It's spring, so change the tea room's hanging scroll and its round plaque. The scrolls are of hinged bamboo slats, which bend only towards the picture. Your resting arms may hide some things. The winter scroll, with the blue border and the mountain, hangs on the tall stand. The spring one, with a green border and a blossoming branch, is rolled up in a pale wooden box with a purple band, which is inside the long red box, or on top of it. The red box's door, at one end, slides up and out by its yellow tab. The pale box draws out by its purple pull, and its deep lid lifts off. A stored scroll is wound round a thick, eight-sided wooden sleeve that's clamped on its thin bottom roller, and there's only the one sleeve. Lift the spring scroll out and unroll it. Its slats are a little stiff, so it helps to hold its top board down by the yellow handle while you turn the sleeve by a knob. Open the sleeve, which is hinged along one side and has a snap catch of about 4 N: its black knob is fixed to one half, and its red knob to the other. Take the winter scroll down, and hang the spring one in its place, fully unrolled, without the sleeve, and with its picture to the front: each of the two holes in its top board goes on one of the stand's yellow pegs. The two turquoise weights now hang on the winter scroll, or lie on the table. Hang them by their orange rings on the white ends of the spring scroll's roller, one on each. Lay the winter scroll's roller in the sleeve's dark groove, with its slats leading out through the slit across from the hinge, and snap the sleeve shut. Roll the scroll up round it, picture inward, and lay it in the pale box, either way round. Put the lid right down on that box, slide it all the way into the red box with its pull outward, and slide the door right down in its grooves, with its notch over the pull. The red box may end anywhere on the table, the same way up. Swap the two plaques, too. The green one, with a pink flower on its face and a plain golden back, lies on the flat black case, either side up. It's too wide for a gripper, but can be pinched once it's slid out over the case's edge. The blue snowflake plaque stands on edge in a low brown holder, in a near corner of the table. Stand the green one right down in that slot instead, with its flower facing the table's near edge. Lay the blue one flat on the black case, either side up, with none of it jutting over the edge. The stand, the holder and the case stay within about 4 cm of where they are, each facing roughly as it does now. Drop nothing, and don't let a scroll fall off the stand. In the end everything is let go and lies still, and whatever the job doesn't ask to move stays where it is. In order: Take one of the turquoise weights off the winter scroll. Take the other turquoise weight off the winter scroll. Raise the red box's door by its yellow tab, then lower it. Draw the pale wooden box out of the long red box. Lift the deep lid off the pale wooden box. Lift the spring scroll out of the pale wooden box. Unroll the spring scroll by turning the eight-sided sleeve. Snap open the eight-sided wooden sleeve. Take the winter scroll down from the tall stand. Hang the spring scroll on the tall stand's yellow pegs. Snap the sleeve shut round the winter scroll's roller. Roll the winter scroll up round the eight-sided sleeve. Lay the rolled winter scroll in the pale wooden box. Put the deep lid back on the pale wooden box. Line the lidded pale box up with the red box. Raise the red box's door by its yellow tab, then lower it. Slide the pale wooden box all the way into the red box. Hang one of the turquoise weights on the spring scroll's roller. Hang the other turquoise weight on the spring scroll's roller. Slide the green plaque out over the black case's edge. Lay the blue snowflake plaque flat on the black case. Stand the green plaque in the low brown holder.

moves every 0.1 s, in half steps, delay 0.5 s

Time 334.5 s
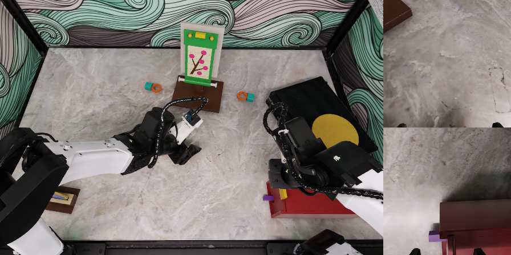C562 R556651299504596526600496498047 L501667329563567540559492419071

R472488615530510504506 L443496566492468511500
R476488597527508506500 L453498558494474509500
R478488596529510506510 L451506557492472511500
R477488599530510504510 L446520554487472512500
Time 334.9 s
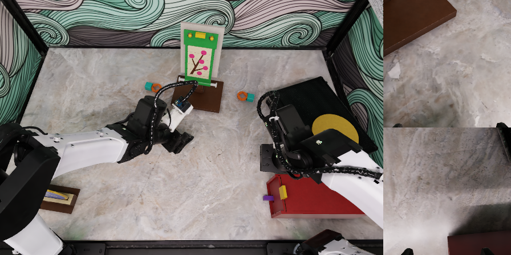C562 R554653311506594533600496494057 L494665338556569546569493428076

R475492609532512505506 L438520563485466513500
R480490588527510506500 L449518549490474510500
R480488588529510506507 L449516547490474510500
R480488596529512506507 L447518550487472512500
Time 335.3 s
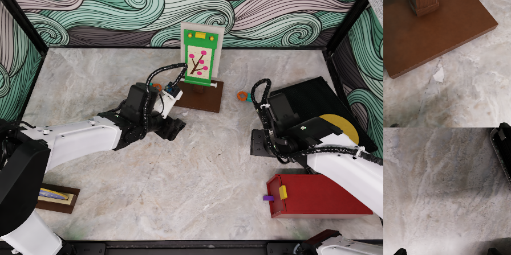C562 R552655323508591540599495491067 L487662347548571552578494437079

R475492609532512505500 L437516565487466512500
R480490586527512506500 L451516549490472510500
R480488584527510506500 L453512547489474512500
R482486588529512506500 L458510553487474512500
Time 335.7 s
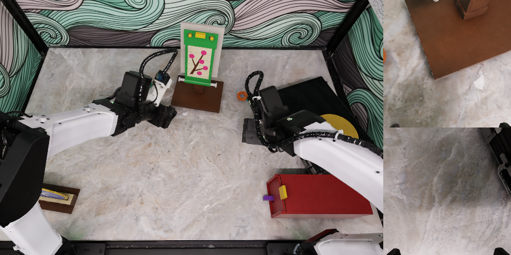C562 R550657333511588547599494488075 L479662356538574555585494448079

R478490596529512506500 L458506565487472512500
R482492586527510506500 L455508558489472512500
R484492576525510505500 L465518529488478510500
R484490568525510505500 L478526506488486508500
